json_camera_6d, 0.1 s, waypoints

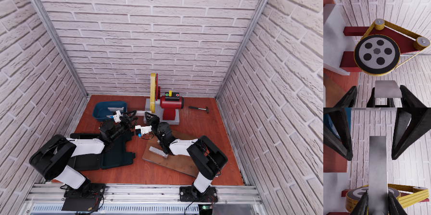R -88 47 835, -56 -64 52, 3 -65 -76, 27. L -159 50 842, 62 -58 53, 3 -65 -76, 62. Camera 887, 3 -65 -76
{"right": {"position": [-0.088, 0.047, 0.835], "rotation": [-0.828, 0.409, -0.384, 0.035, -0.646, -0.763], "gripper": 0.027}, "left": {"position": [-0.159, 0.050, 0.842], "rotation": [-0.787, -0.483, 0.385, 0.031, -0.654, -0.756], "gripper": 0.062}}

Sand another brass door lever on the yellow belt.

{"right": {"position": [-0.087, 0.047, 0.834], "rotation": [-0.829, 0.408, -0.383, 0.037, -0.643, -0.765], "gripper": 0.000}, "left": {"position": [-0.161, 0.046, 0.838], "rotation": [-0.789, -0.478, 0.386, 0.017, -0.645, -0.764], "gripper": 0.056}}
